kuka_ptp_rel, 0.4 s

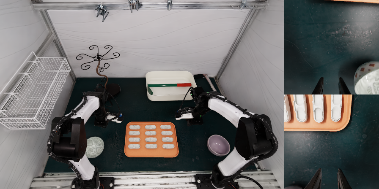R joints 12 94 68 -60 -11 -76, 292 -214 95, 3 20 -98, 100 -3 3, 27. L joints -6 96 70 -64 0 84, 292 275 92, 0 0 -100, -100 0 0, 26. Camera -142 77 865, 65 -3 -76, -3 -100 1

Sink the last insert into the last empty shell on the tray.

R: PTP_REL {A1 -0.48, A2 0.07, A3 0.08, A4 -0.04, A5 -0.04, A6 -0.58}
R: GRIP(26.6)
L: GRIP(27.3)
